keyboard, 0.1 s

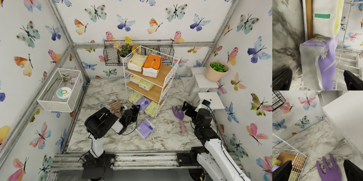R 373 682 418, 10 32 94, 88 41 -24, 89. L 7 828 466, 51 38 77, 21 -93 32, 85. Camera 878, -1 77 63, 100 1 0

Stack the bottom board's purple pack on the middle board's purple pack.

L> d3 r1 w5
